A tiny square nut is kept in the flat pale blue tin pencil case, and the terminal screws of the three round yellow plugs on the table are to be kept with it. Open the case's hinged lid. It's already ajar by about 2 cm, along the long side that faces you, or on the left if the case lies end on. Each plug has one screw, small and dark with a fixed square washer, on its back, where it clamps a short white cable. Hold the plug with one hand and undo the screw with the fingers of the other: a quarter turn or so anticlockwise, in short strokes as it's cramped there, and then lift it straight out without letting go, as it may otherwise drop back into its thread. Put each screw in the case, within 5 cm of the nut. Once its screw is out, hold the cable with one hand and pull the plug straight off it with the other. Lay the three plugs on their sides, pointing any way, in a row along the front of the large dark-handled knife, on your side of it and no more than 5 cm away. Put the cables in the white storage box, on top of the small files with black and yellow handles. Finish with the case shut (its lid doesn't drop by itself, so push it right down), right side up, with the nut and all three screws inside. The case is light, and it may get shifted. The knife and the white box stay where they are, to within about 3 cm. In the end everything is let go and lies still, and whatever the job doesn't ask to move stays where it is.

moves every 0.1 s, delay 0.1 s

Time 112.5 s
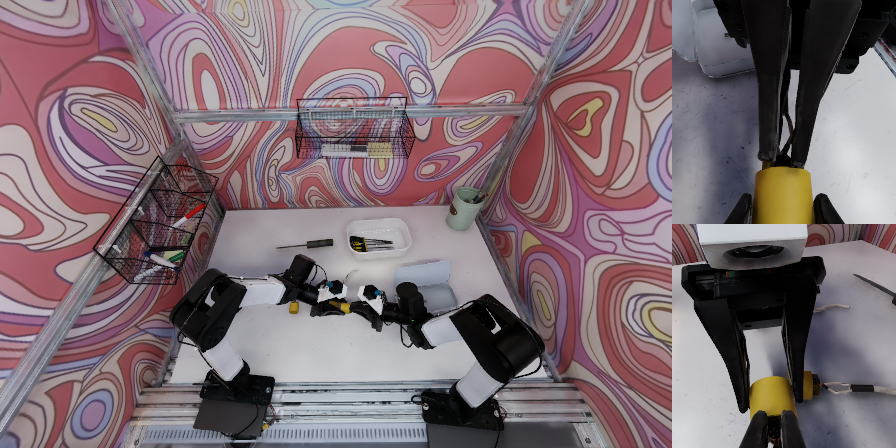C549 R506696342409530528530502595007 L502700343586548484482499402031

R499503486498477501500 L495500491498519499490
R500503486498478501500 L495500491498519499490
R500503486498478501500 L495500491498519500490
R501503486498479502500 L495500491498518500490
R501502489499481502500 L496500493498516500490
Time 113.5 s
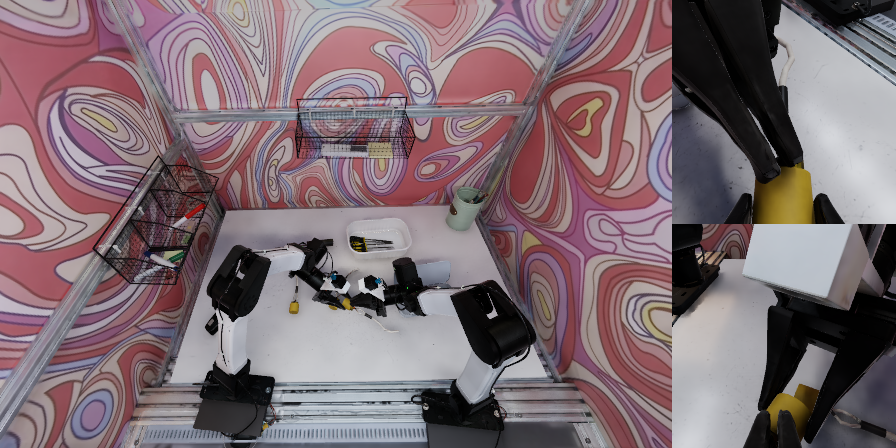C549 R506693344404529498497498600004 L504700346576548456448504414031

R506517485492497498500 L490502497496500503490
R500500500500500500500 L500500500500500500490
L500500500
hold
R503507496497500499500 L495501501498499502490
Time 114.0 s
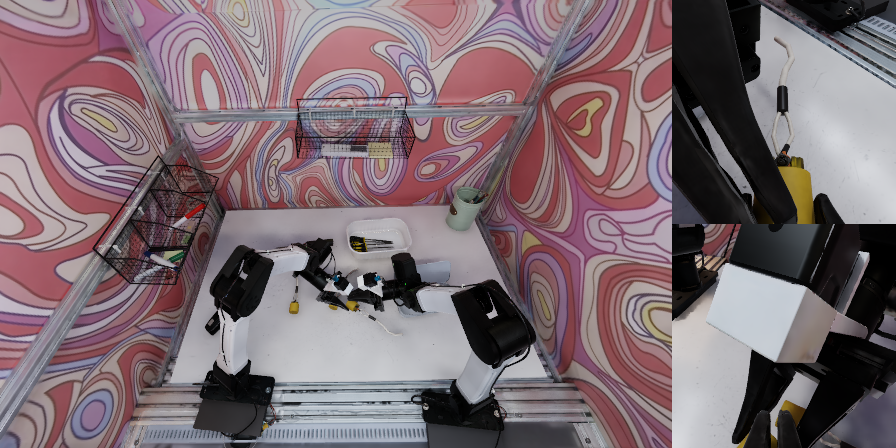C549 R504688347403526498494488599004 L507699345576546454444510418031

R505511493494500498500 L492502502497498503490
R505511493494500498514 L491502502497498503490
R506511492494500497514 L492502500497498503490
R506509492494500498508 L493502500497498503490
R506505494495500498500 L495502499498499503490
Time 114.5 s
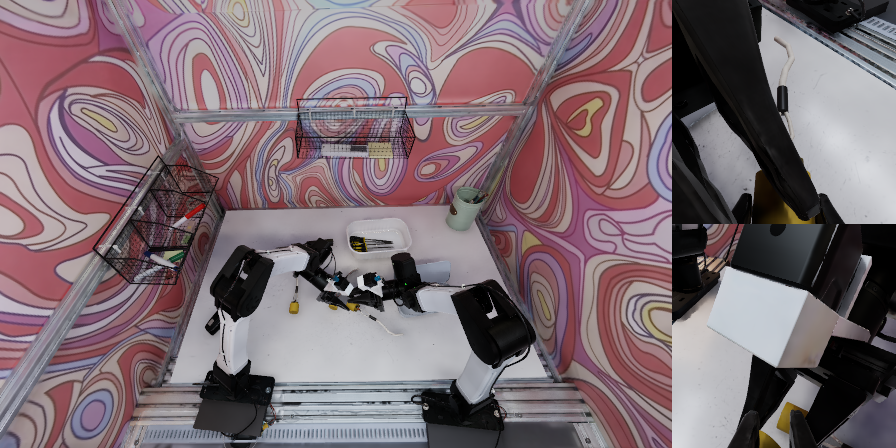C549 R504688346403526497494489599017 L507699345576546454444510418031

R508502493495500498500 L496502499
R510500492494500498500 L497501500
R513503490493500498500 L498501501
R514509488492500497500 L499501501
R513512491493503497500 L499502503501499501490
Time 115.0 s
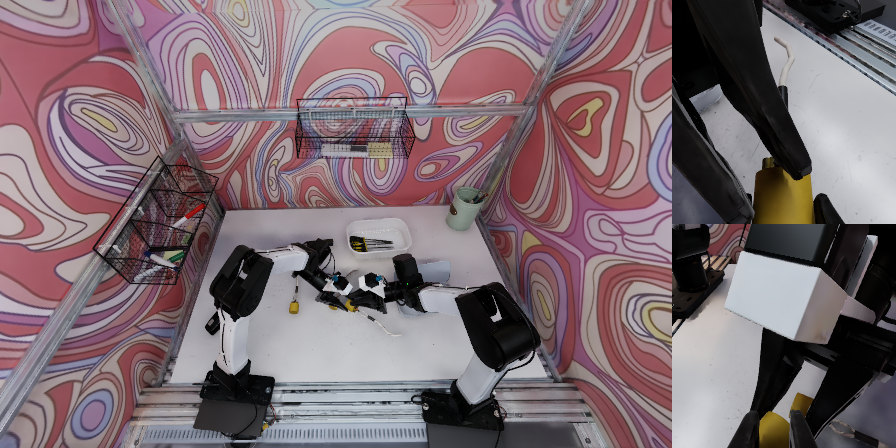C549 R505689344404528496494496600017 L506699344576546453445507417031

R512512496495506497500 L499502505501497502490
R510505504499516499500 L494504509499490503490
R508498513502525500500 L490505512498484504490
R508495515503532500500 L489501512500477504490
R506491518504536501500 L495493515504472501490
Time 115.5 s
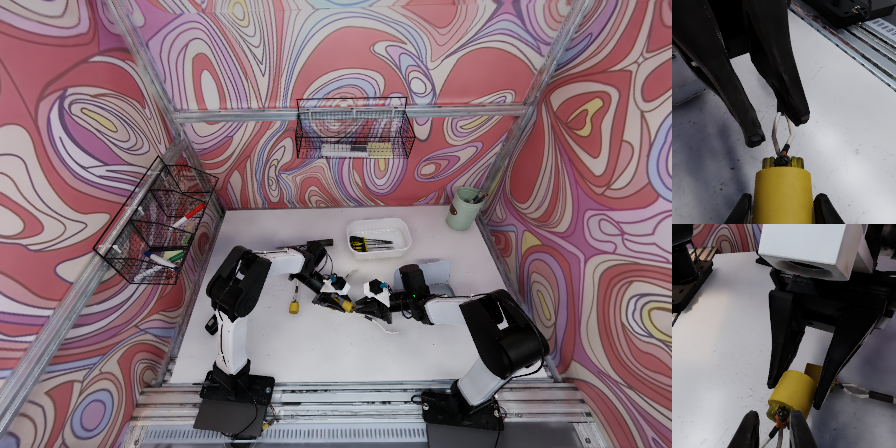C549 R510695341405532504505504600017 L504701345577547457450501413031

R504490513504535501500 L501488515506470499490
R504491511503534502500 L505487517507469498490
R501493508502526502500 L506488515506470498490
R498496505501519503500 L506488512505471498490
R497500504500511502500 L506489504503479497490
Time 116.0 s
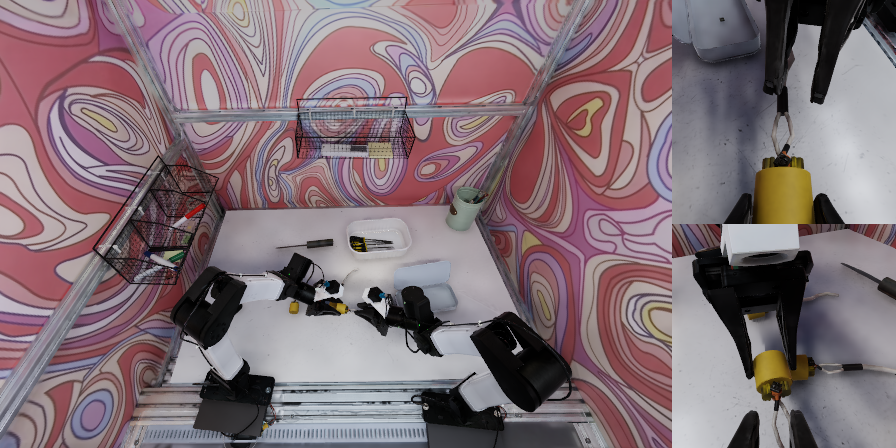C549 R510695339413534535539502592017 L499702344584551483482497402031

R496503500500505502500 L506490500502486497490
R498502502 L506490504503492497490
R499503502 L506490506505495497490
R501501502 L506490508506497496490
R501501502 L506490507506498496490
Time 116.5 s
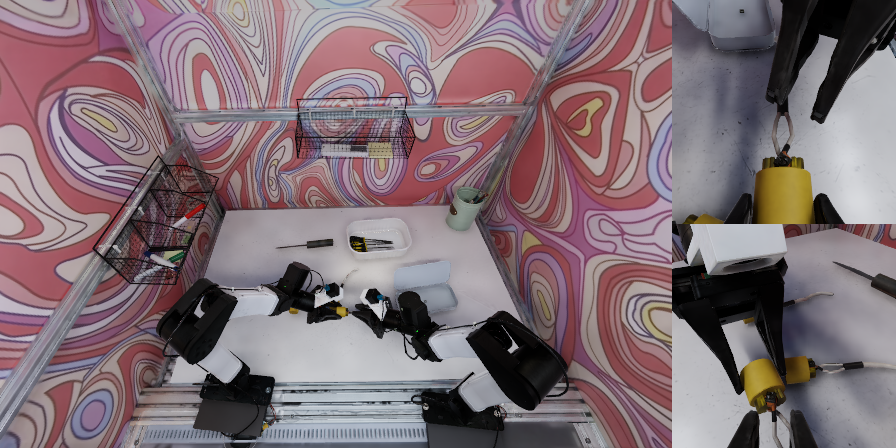C549 R508695339415533541544504589017 L498702341585552495498493400031

R501501501 L505491506506498497490
R501501501 L505491506506499497490
R501502501 L504492505506499497490
L504493504505499498490
L502496503503500499490
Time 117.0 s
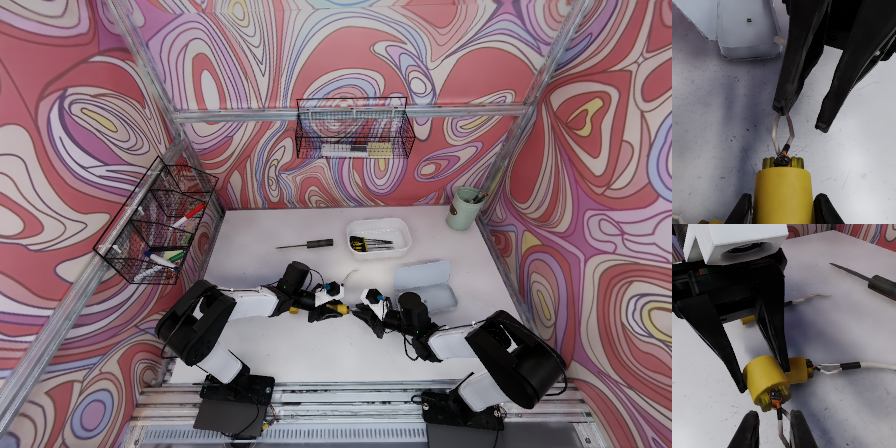C549 R509695339415533542545504589017 L499701342586551498500496400031

L501498502
hold
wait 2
R498501501
R497501502
R495501503
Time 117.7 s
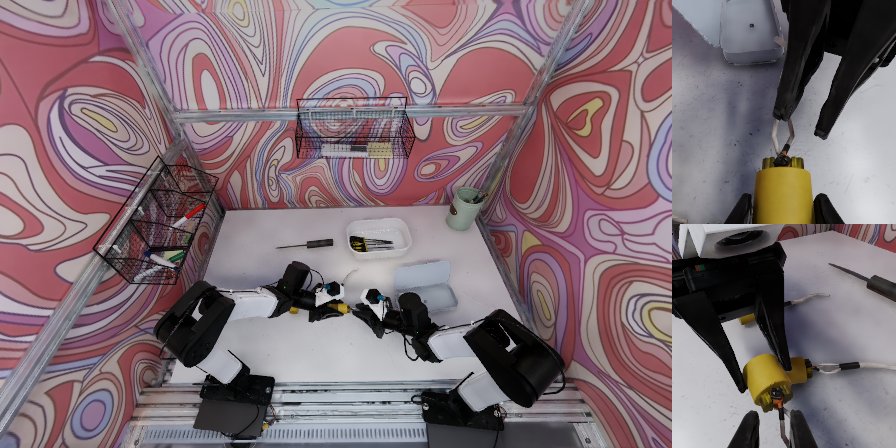C549 R509696339415533542546503589017 L500700342587550499500499400031

R494500504
R494497504
R495494505
R496492506
R497492506
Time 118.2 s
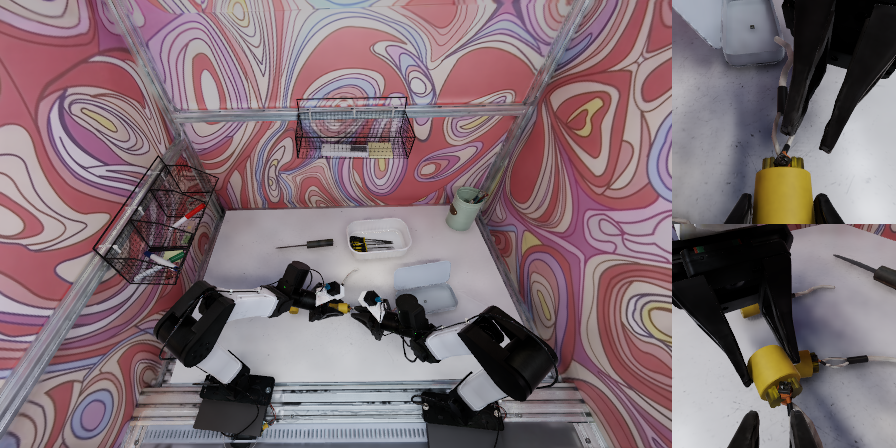C549 R508698339416535541545505589017 L500700343587550499500500400031

R497492506 L500502499
R497492506
R497493505
R498496503
R500498501
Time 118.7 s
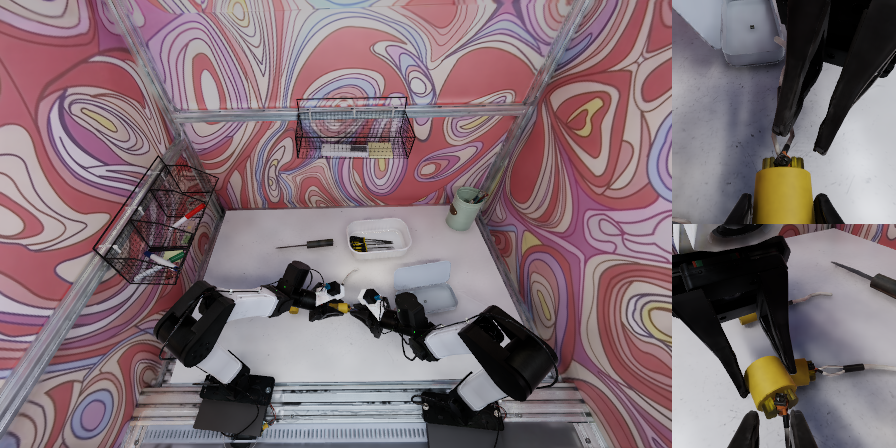C549 R507696340415533542546504589017 L500700343587550499499500400031

hold
hold
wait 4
R499501501
R499502502501500501500
R498504502
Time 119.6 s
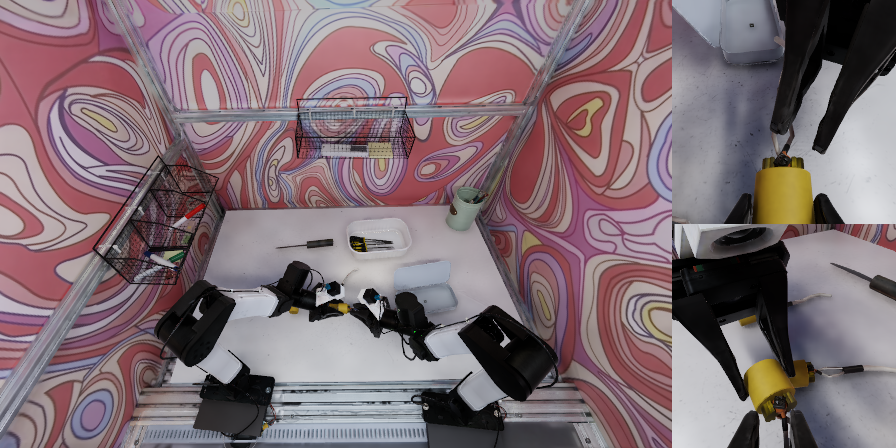C549 R507696340415533542546503589017 L500700343587550499499499400031

R499507502500500500500
R498506501
R497504501
R498502501
R498502500
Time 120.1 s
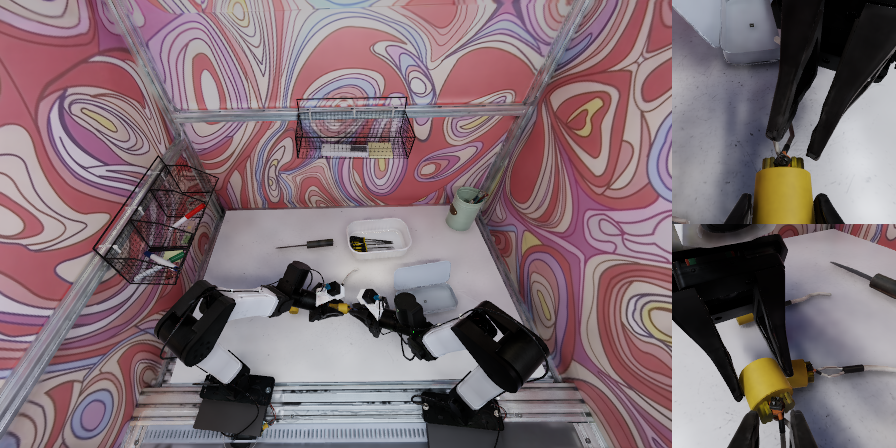C549 R506697341415533542546503589017 L500700343587550499499499400031

R499502499
R499502499
R499502499
R499503499
R500502499
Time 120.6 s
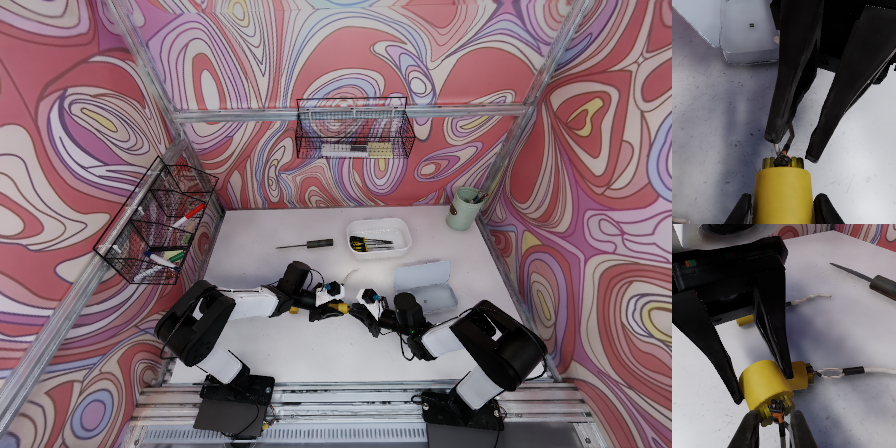C549 R506697341415532542546503589017 L500700343587550499499499400031

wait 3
R501500498
R501500497
R504504494
R507507490498499499500
R509505490497499498500
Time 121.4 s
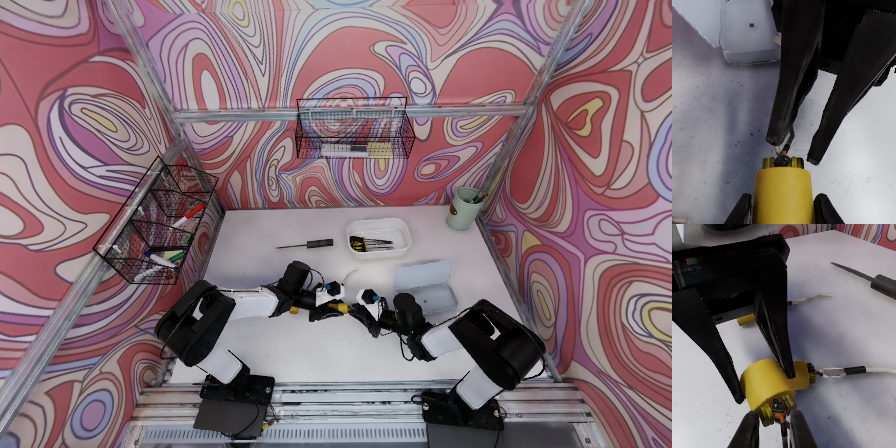C549 R506698340415532542546503589017 L500700343587550499499499400031

R510500491496499497500
R508491495498499499500
R507488497
R505495500499499499500
R501499502500500499500
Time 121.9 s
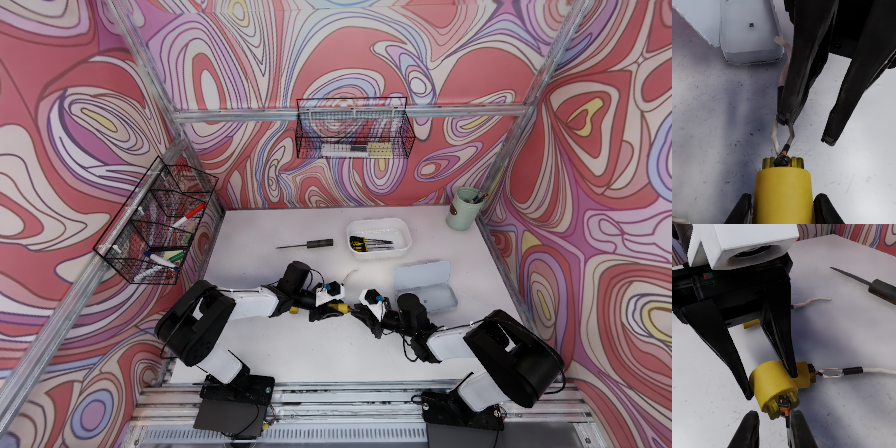C549 R508694339415532542546503589017 L500700343586550499499499400031

R499503502500499499500
R498505502
R499504503
R499500502
R499497503
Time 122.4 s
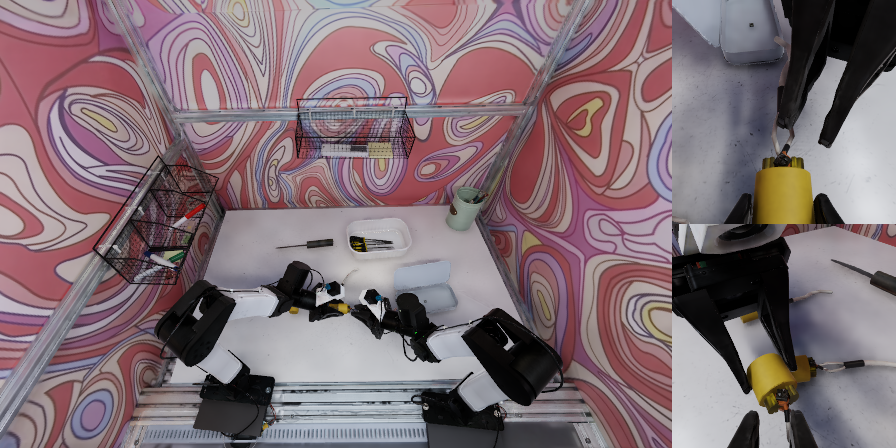C549 R508696339416534542546505589017 L500700343586550499499499400031

R499496503
R500496503
R500497503
R500498501
hold
hold
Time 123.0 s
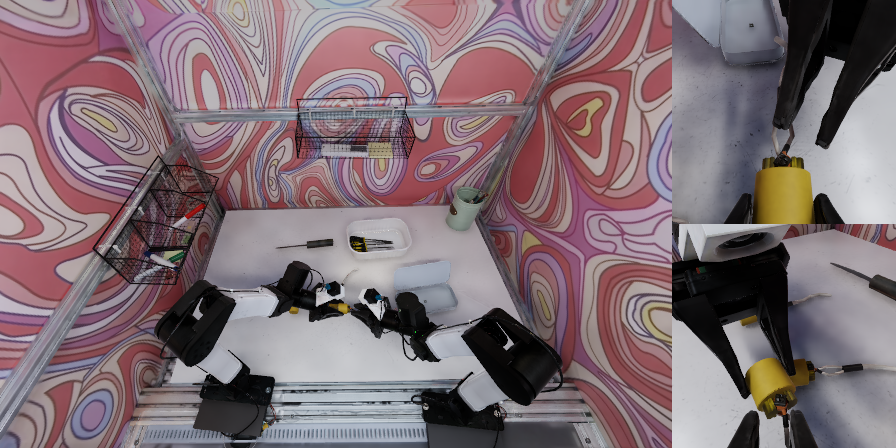C549 R507695340415533542546504589017 L500700343587550499499499400031

hold
R499500501
R498501503
R498501503
R500502502
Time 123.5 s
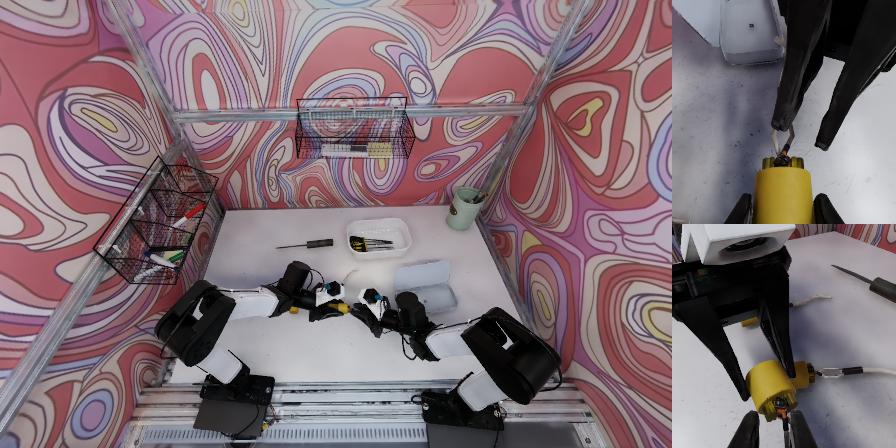C549 R507695340415533542545503589017 L500700343587550499499499400031

hold
hold
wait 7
R499502500
R498503501
R498504501
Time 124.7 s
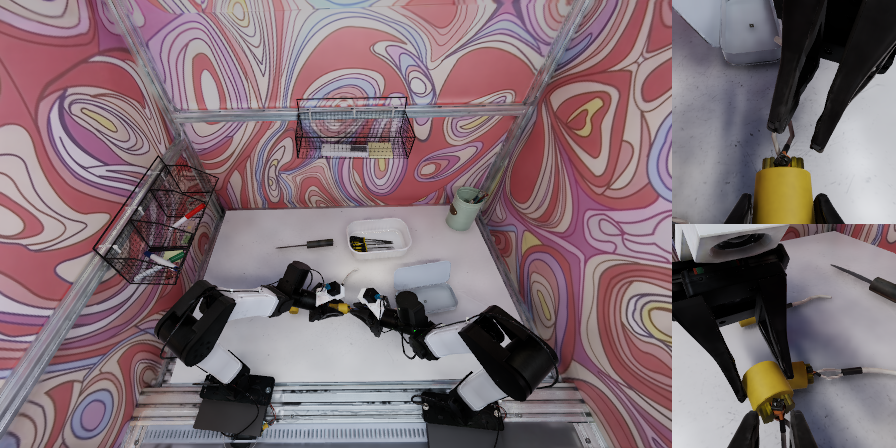C549 R507696340415533542545503589017 L500700343587550499499499400031

R498504501
R497502501
R496501500
R497499500
R498498500
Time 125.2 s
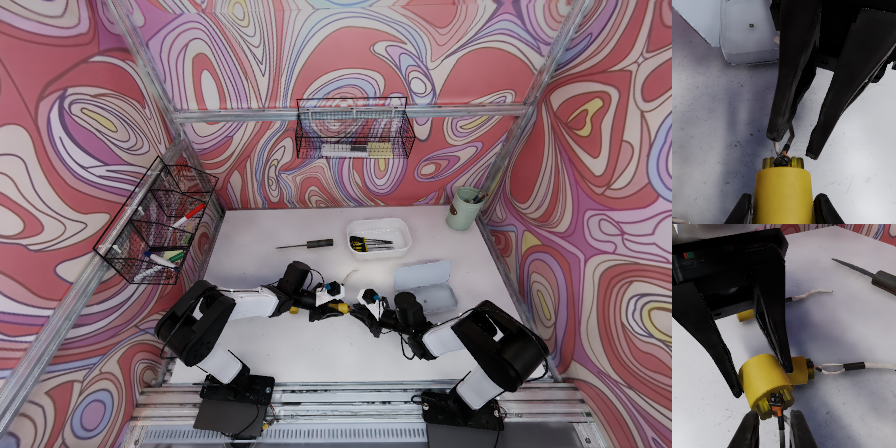C549 R507698341415533541545503589017 L500700343587550499499499400031

R499498501
R498499500
hold
hold
hold
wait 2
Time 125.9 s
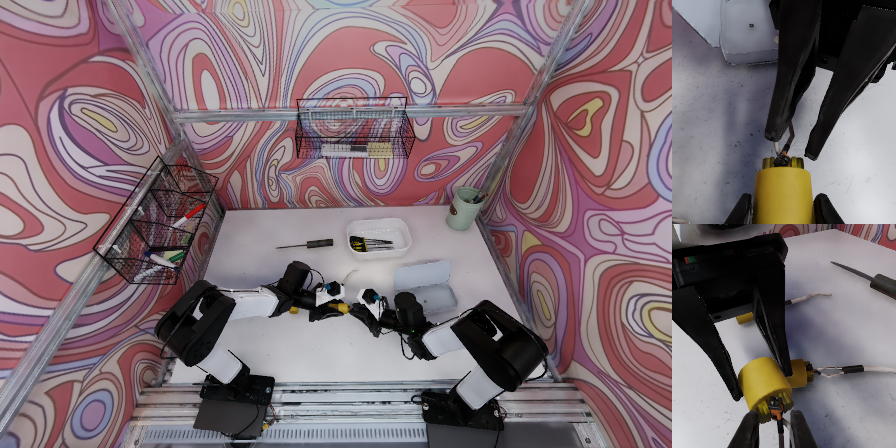C549 R506698341415533542545503589017 L500700343587550499499499400031

hold
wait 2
R501500499
R502500498
R505504494
R508507490498499499500
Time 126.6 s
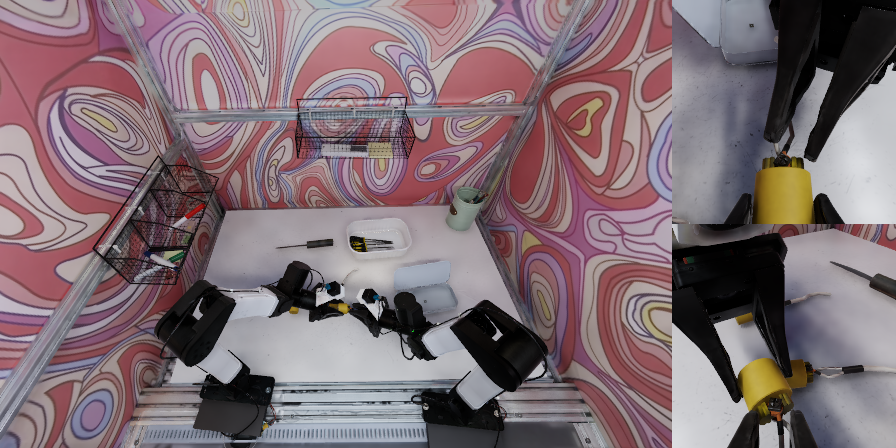C549 R506698341415533542546503589017 L500700343587550499499499400031

R510505489497499499500
R510502489496499498500
R508492493
R507486497499499500500
R505492500
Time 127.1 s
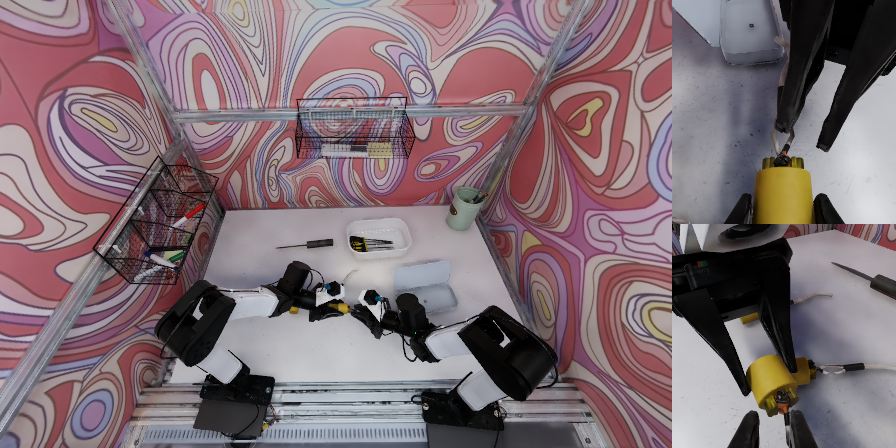C549 R507696339415533542545503589017 L500700343587550499499499400031

R501497502500500500500
R500503501
R500506500499499499500
R500505501
hold
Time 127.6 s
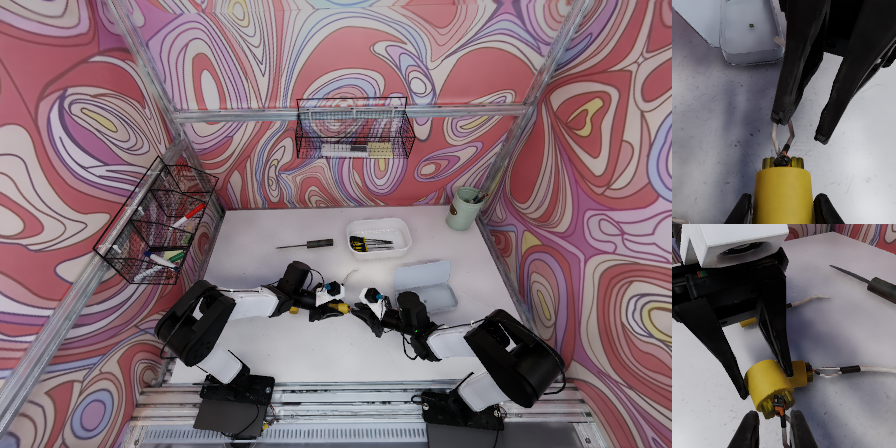C549 R508695340415533542546503589017 L500700343587550499499499400031

hold
R500498500
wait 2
R499500500
R498501501
R498501501
hold
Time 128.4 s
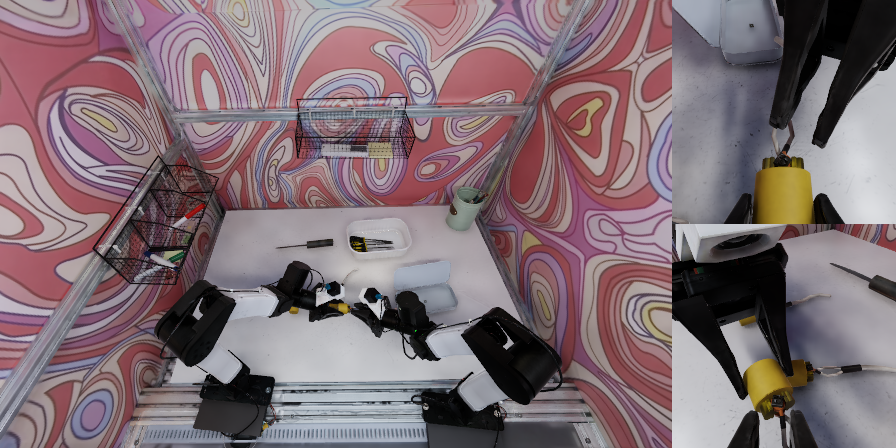C549 R507696340415533542545504589017 L500700343587550499499499400031

hold
hold
hold
hold
hold
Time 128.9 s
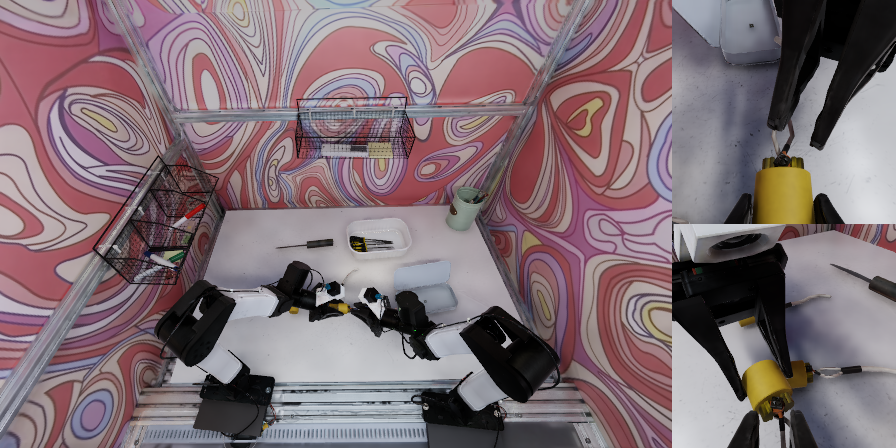C549 R507696340415533542545504589017 L500700343587550499499499400031

R499501500
R498502501501500501500
R498504501
R498506501500501500500
R498503501
R497502501
R498501501
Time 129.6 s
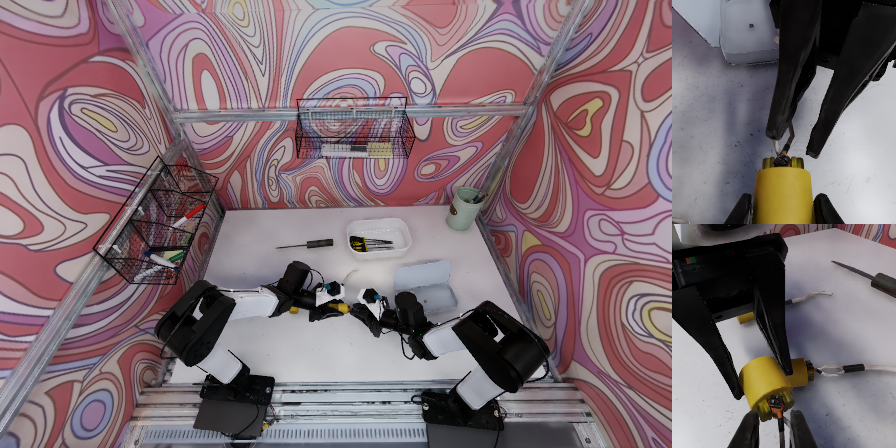C549 R507697341415533541545504589017 L500700343587550499499499400031

hold
hold
hold
hold
hold
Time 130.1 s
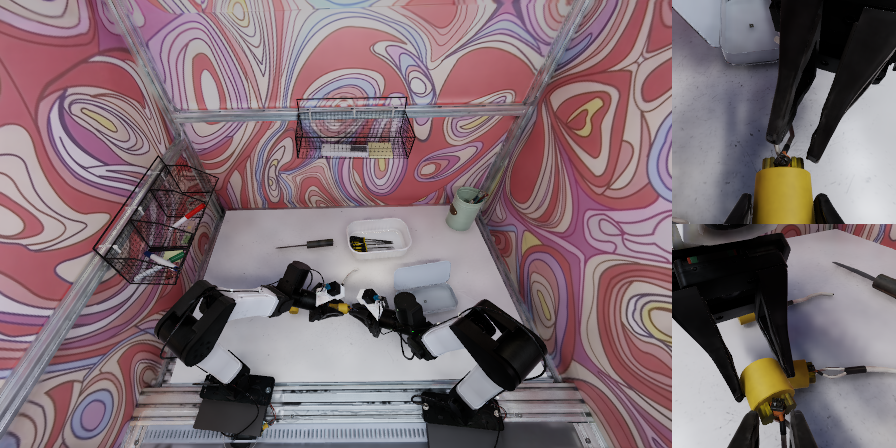C549 R506698341415532541545503589017 L500700343587550499499499400031

hold
hold
hold
hold
hold
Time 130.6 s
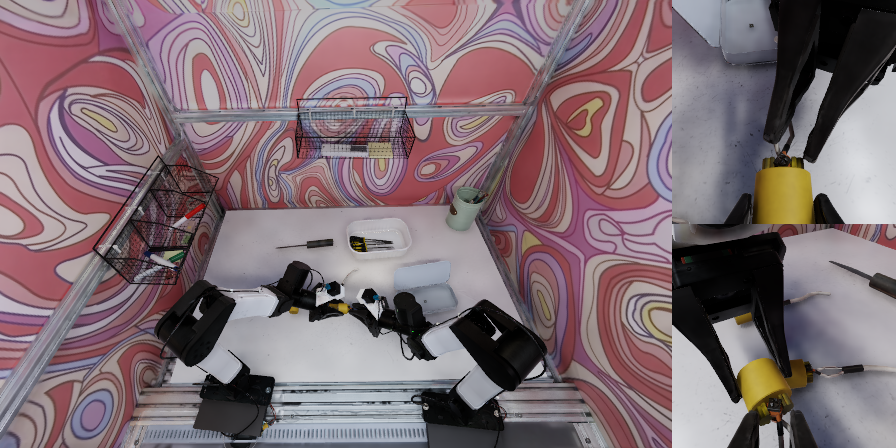C549 R506698341416533543546503589017 L500700343587550499499499400031

R501500498
R502500497
R504503493
R507507488499499499500
R509504487497499498500
R509499489497498498500
R507490495
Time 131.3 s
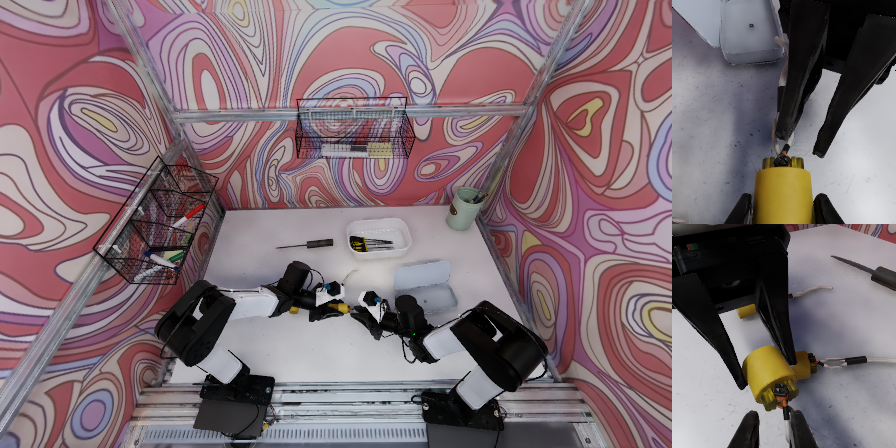C549 R507699340416534542546504589017 L500700343587550499499499400031

R506489498499499499500
R504496501499499499500
R501498504500500500500
R499502504
R499506503499499499500
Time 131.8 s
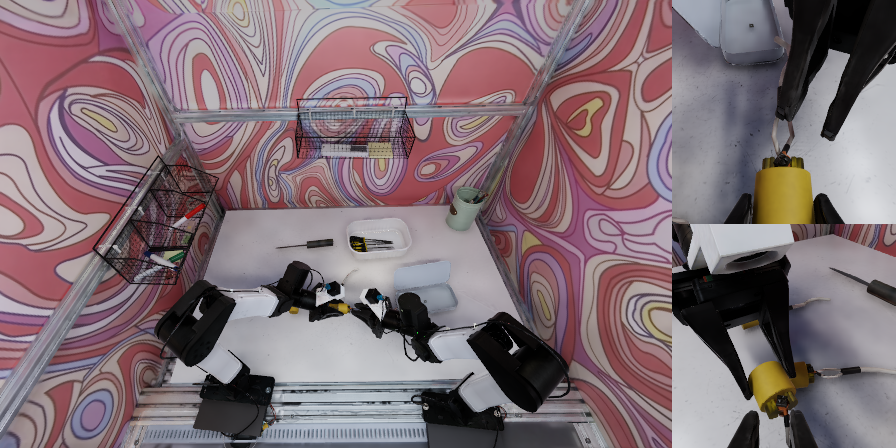C549 R508694339415532542546503589017 L500700343587550499499499400031

R499504502
hold
R500499501
hold
hold
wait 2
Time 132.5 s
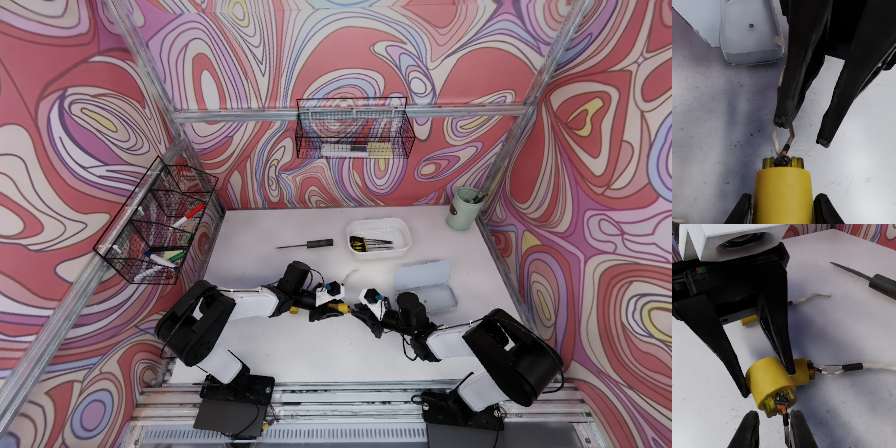C549 R508695340416533542546504589017 L500700343587550499499499400031

hold
hold
hold
hold
R498496502503500501500 L501498500501500498490
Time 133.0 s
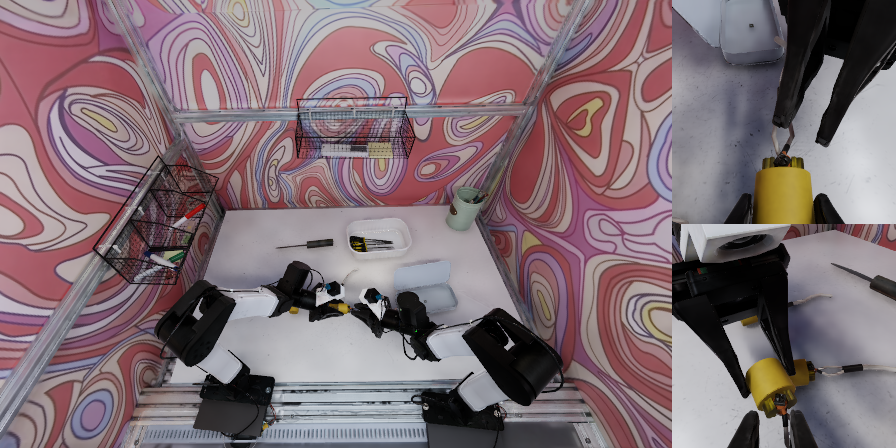C549 R508695340415533541545504589017 L500700343587550499499499400031

R497493504505499502500 L502497501503501497490
R495492507506499502500 L501499500503501497490
R493492508506499502500 L500501500502501497490
R494497506504499501500
R495501503501500500500
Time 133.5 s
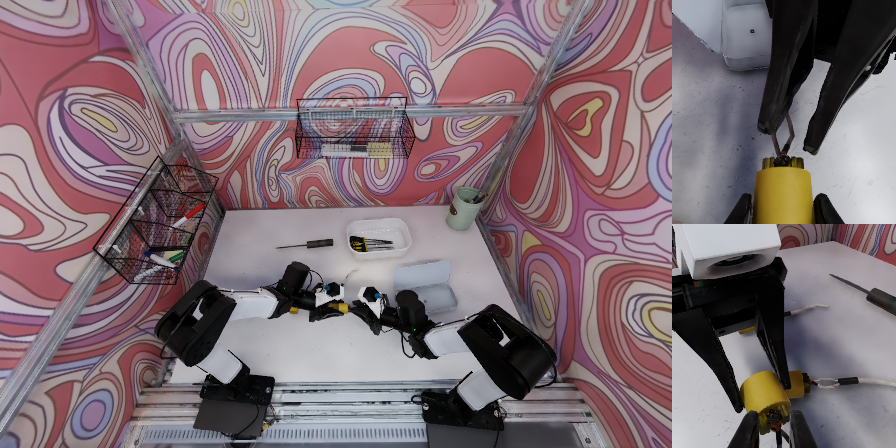C549 R506694342414529542544500590017 L500700343588548500499502400031

R497502500
R498501499 L500502500
L499503499
L499502500
hold
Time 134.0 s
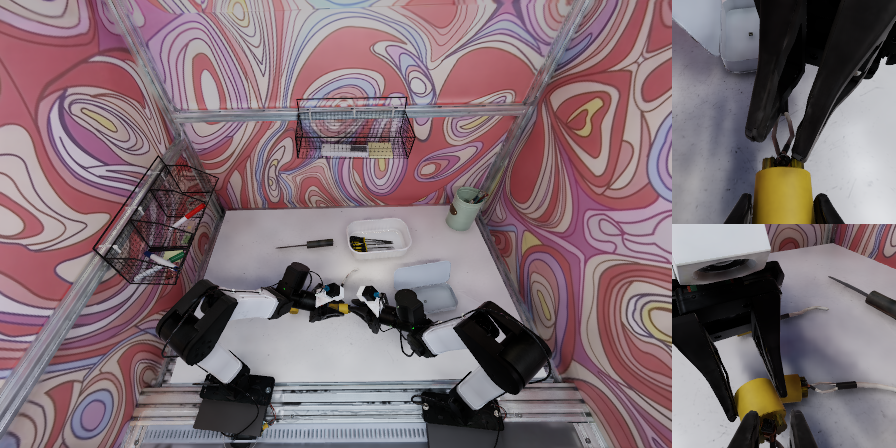C549 R506694343414529542544500590017 L501700342588547499498502400031

hold
hold
hold
hold
R498501498
R496501497
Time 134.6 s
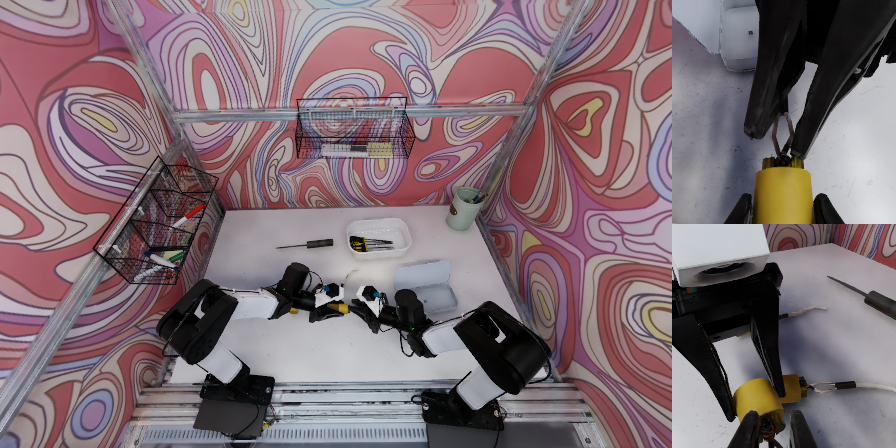C549 R506694343414529543544499590017 L500700342588547499498501400031

R497501498
hold
hold
hold
hold
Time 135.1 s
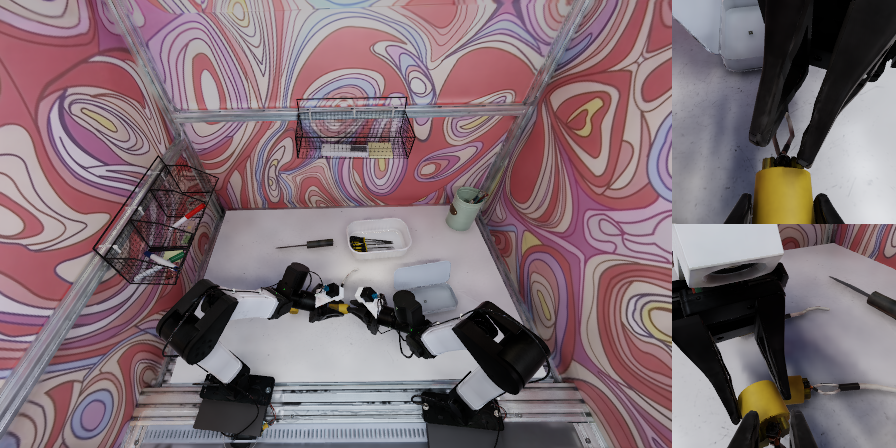C549 R505694342414529543544499590017 L500700342588547499498501400031

hold
R500502500500500501500
R499503501
R499504501
R499504500
